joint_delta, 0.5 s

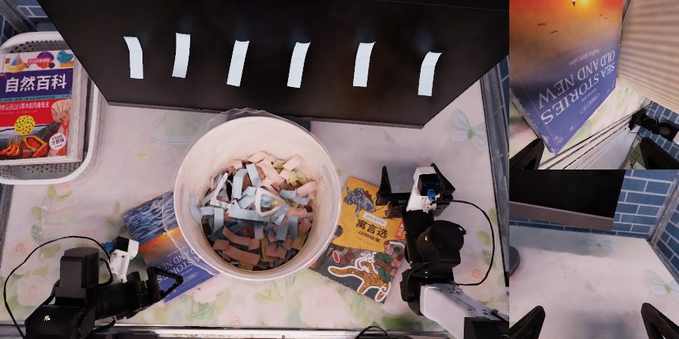R joints -3 88 12 64 -3 -6, 364 -309 112, 98 1 -21, 3 -99 10, 89. L joints -2 45 18 -46 44 -32, 130 182 65, 18 -70 -69, 31 -63 72, 89. Camera 154 -1 938, 25 1 -97, 1 -100 0

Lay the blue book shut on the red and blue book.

L423496515559451377500
